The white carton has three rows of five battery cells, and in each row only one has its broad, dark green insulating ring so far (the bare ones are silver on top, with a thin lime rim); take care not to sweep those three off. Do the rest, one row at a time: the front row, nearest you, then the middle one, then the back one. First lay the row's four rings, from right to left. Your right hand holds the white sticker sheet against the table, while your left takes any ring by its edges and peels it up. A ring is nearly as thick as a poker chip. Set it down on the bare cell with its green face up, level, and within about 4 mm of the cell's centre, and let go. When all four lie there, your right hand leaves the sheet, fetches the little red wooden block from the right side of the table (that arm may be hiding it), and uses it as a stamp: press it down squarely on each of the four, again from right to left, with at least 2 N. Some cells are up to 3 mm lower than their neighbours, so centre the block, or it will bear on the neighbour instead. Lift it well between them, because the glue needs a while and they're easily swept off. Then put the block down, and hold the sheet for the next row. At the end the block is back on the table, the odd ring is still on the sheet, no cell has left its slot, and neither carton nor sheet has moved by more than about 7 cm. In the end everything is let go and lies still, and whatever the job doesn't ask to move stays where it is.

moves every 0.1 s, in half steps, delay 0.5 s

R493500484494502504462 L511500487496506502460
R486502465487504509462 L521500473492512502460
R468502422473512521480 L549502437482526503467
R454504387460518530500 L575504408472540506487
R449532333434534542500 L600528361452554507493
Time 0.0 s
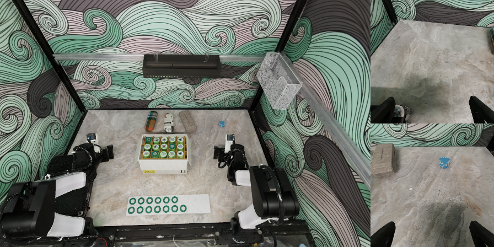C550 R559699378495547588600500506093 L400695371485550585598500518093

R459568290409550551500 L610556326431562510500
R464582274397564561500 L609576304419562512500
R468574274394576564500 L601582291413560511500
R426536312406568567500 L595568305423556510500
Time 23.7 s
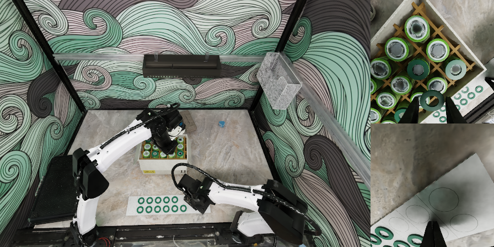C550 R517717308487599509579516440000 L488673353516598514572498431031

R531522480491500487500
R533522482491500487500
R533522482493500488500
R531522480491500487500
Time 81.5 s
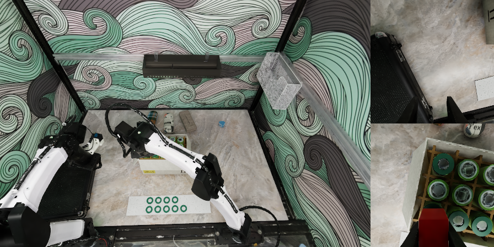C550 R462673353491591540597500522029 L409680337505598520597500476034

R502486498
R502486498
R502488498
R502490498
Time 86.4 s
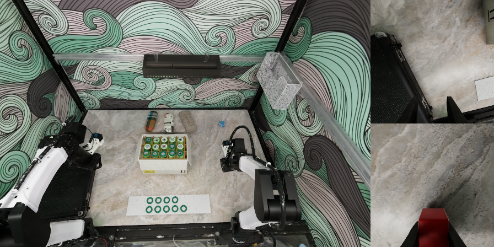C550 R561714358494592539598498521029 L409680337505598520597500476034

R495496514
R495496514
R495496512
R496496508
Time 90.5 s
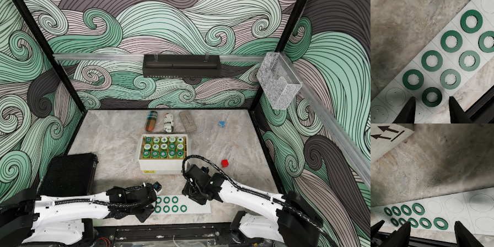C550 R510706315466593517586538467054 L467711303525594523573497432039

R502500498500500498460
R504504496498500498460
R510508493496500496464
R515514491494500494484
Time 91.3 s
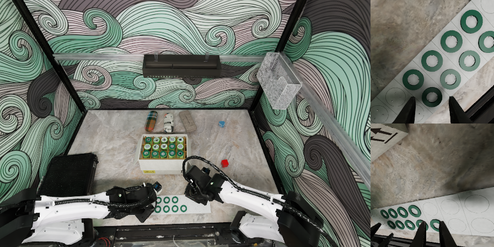C550 R512707315467593517586537466010 L467711303525594523573497432039

R533538478487500481500
R531532478487500481500
R533528478487500483500
R535526478487500481500
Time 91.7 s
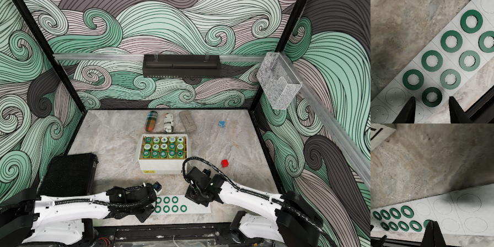C550 R514710313471595514588532465000 L467711303525594523573497432039

R542528472487500481500
R544530468485500479500
R535524476489500483500
R531520480491500485500
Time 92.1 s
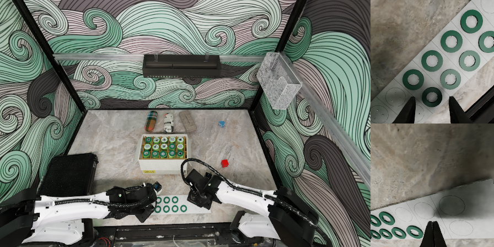C550 R518715310479597509590523463000 L467711303525594523573497432039

R531520480491500485500
R531520480491500485500
R531520480491500485500
R531520480491500485500
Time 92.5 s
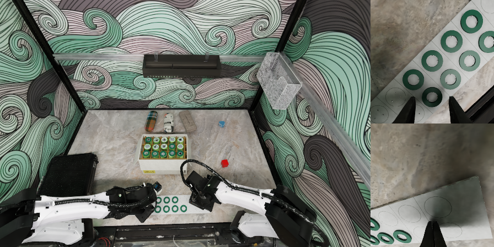C550 R521717308483598506591518462000 L467711303525594523573497432039

R531520480491500485500
R531520480491500485500
R531520480491500485500 L500508498498500504500
R531520480491500485500 L498516496496500508500
R531520480491500485500 L498520496495500510500
R531520480491500485500 L502516498496500508500
R531520480491500485500 L506508500
R531520480491500485500 L508502502498500502500
R531520480491500485500 L508500502
R531520480491500485500 L508500502
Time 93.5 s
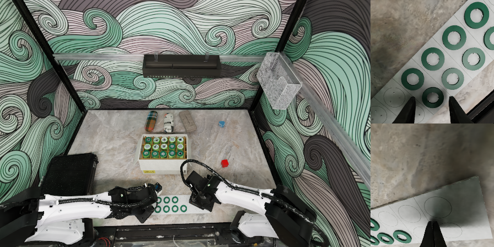C550 R521717308483598506591518462000 L466714302521595521573499432039

R531520480491500485500 L508500502
R531520480491500485500 L508500502
R531520480491500485500 L508500502
R531520480491500485500 L508500502
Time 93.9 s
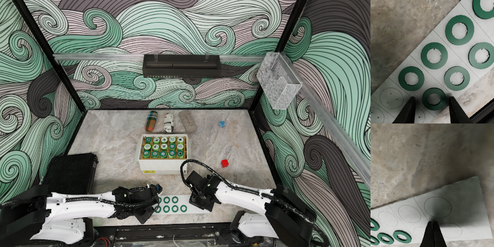C550 R521717308483598506591518462000 L465716302518596520573501432039

R531520480491500485500 L508500502
R531520480491500485500 L508500502
R531520480491500485500 L512486505502500492500
R531520480491500485500 L516470507505500484500
R531520480491500485500 L516472505505500484500
R531520480491500485500 L512476503505500486500
R531520480491500485500 L506492500500500494500
R531520480491500485500 L502504500498500500500
R531520480491500485500 L504502500
R531520480491500485500 L504502500
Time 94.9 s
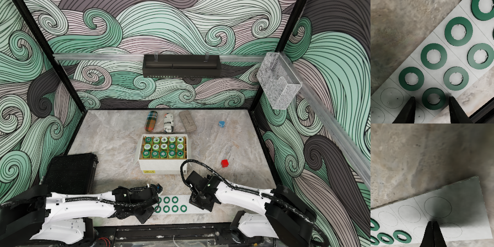C550 R521717308483598506591518462000 L466714302519596521573500432039

R531520480491500485500 L506498500
R531520480491500485500 L506496502
R531520480491500485500 L506496502
R531520480491500485500 L506496500
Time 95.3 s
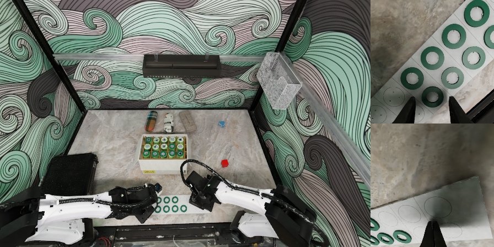C550 R521717308483598506591518462000 L466713302521595521573499431039

R531520480491500485500 L506496500
R531520480491500485500 L506496502
R531520480491500485500 L506496502
R531520480491500485500 L506496502
R531520480491500485500 L506496502
R531520480491500485500 L504496502
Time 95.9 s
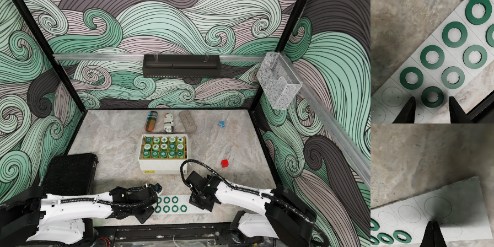C550 R521717308483598506591518462000 L466714302521596521573499431039

R531520480491500485500 L504498502
R531520480491500485500 L504498502
R531520480491500485500 L504498502
R531520480491500485500
R531520480491500485500
R531520480491500485500
R531520480491500485500
R531520480491500485500
R531520480491500485500
R531520480491500485500 L498506500500500504500
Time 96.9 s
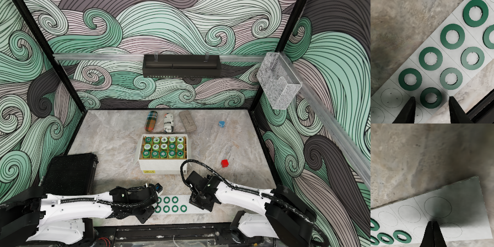C550 R521717308483598506591518462000 L467713302522595521573498431039

R531520480491500485500 L498512502498498506500
R531520480491500485500 L496514502498498508500
R531520480491500485500 L494512502498498506500
R531520480491500485500 L496506500
R531520480491500485500
R531520480491500485500
R531520480491500485500
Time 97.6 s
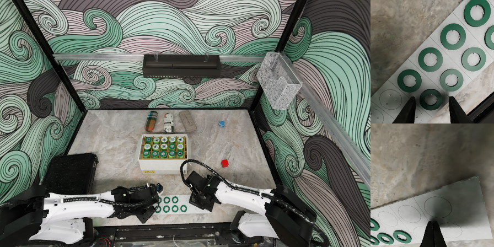C550 R521717308483598506591518462000 L467714302520596520573499431039

R531520480491500485500
R531520480491500485500
R531520480491500485500
R531520480491500485500
R531520480491500485500 L498502500500500502489
R531520480491500485500 L498502500500500502489
R531520480491500485500 L498502500500500502494
R531520480491500485500
R531520480491500485500
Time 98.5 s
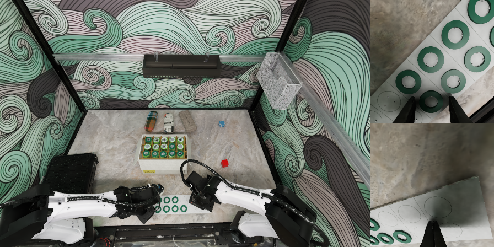C550 R521717308483598506591518462000 L467715302519596519573500431039

R531520480491500485500
R531520480491500485500 L508496494493504490500
R531520480491500485500 L517490489485508479500
R531520480491500485500 L516476493486506469500
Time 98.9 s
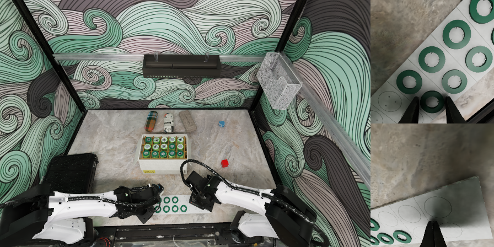C550 R521717308483598506591517462000 L466715302518596519573500431030

R531520480491500485500 L514462495490504463500
R531520480491500485500 L500450496502502468500
R531520480491500485500 L482448497513500481500
R531520480491500485500 L472442498508506500500
R531520480491500485500 L466436502499512520500
R531520480491500485500 L484408531494512530500
R531520480491500485500 L505380558494514530500
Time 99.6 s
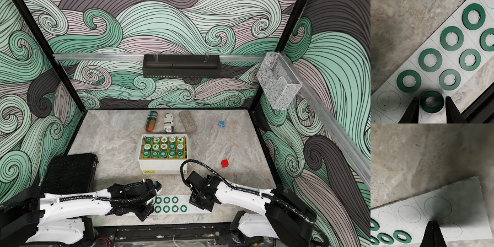C550 R521717308483598506591517462000 L467712302529594514573487433030

R531520480491500485500 L528370584497514526500
R531520480491500485500 L541374594499514522500
R531520480491500485500 L548404609499512522500
R531520480491500485500 L552430619497510522500
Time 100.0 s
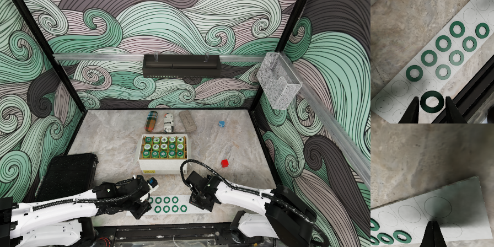C550 R521717308483598506591517462000 L466701304533593517572487432030

R531520480491500485500 L553468625495508524500
R531520480491500485500 L555490627493506524500
R531520480491500485500 L563500626501504512500
R531520480491500485500 L571498624510504501500
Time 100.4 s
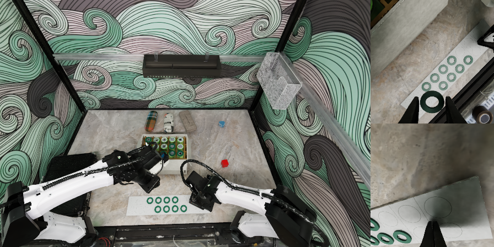C550 R521717308483598506591517462000 L477678321527595518571493430030

R531520480491500485500 L542506582508504500500
R531520480491500485500 L517512547
R531520480491500485500 L493512514500502508500
R531520480491500485500 L490506503500502506500
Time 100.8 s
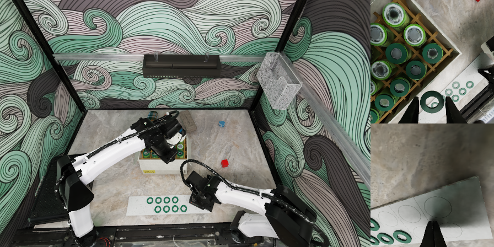C550 R521717308483598506591517462000 L492671346522596517571497430030

R531520480491500485500 L492500506
R531520480491500485500 L492500504
R531520480491500485500 L492500504
R531520480491500485500 L492500504
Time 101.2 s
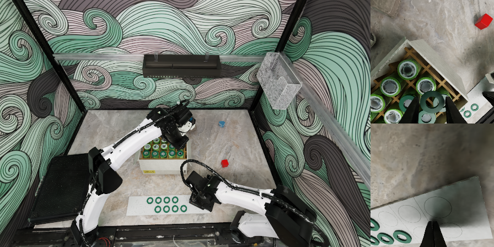C550 R521717308483598506591517462000 L501673360523595521571498430030

R531520480491500485500 L494500504
R531520480491500485500 L496500504
R531520480491500485500
R531520480491500485500
R531520480491500485500
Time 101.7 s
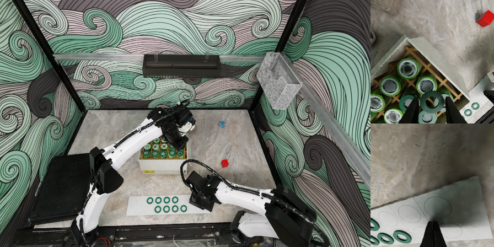C550 R521717308483598506591517462000 L500673360522595520571498430030

R531520480491500485500
R531520480491500485500
R531520480491500485500 L506510508
R531520480491500485500 L509518519
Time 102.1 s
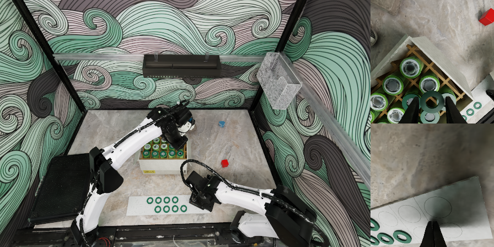C550 R521717308483598506591517462000 L499673360521596520571500429030

R531520480491500485500 L509524521498498502500
R531520480491500485500 L507526516
R531520480491500485500 L502520506
R531520480491500485500 L500514500
R531520480491500485500 L500508498
R531520480491500485500 L500506498
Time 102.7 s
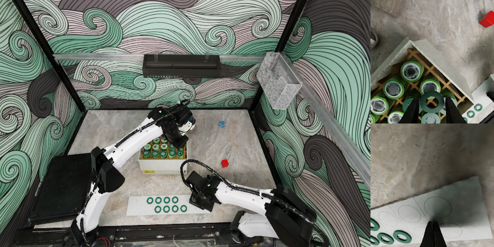C550 R521717308483598506591517462000 L500674362521595521571500429030

R531520480491500485500
R531520480491500485500
R531520480491500485500
R531520480491500485500
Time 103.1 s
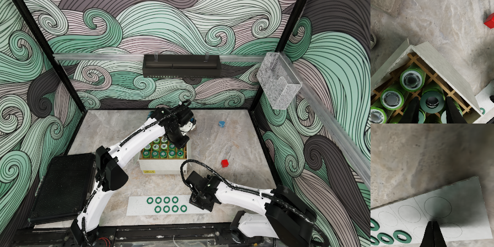C550 R521717308483598506591517462000 L501677363520596520571500430030

R531520480491500485500
R531520480491500485500 L502496500
R531520480491500485500 L500496498
R531520480491500485500 L500496498
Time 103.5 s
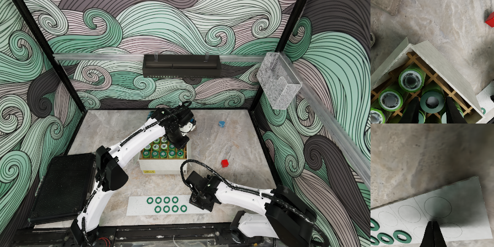C550 R521717308483598506591517462000 L501678363520596520571500430030

R531520480491500485500 L500496498
R531520480491500485500 L500496498
R531520480491500485500 L500496498
R531520480491500485500 L500496498
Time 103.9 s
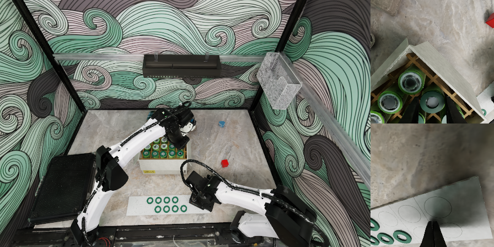C550 R521717308483598506591517462000 L501679364520596520571500430030

R531520480491500485500 L500496498
R531520480491500485500 L500496498
R531520480491500485500 L500496498
R531520480491500485500 L500496498
R531520480491500485500 L500496498
R531520480491500485500 L500496498
R529520480491500485500 L500496498
R531520480491500485500 L500496498
R531520480491500485500 L500496498
R531520480491500485500 L500496500
R531520480491500485500
R529520480491500485500 L500494498
R531520480491500485500 L500494496
R531520480491500485500 L500494496
R529520480491500485500 L498494498
R529520480491500485500 L498496500
R531520480491500485500
R531520480491500485500
R531520480491500485500
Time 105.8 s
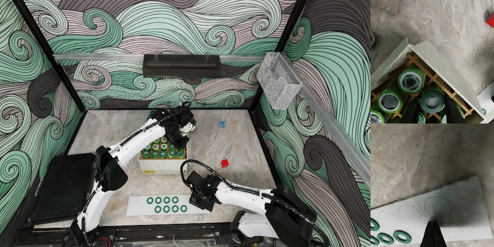C550 R521717308483598506591517462000 L501679363520596520571500430030

R531520480491500485500
R531520480491500485500
R529520480491500485500
R529520480491500485500
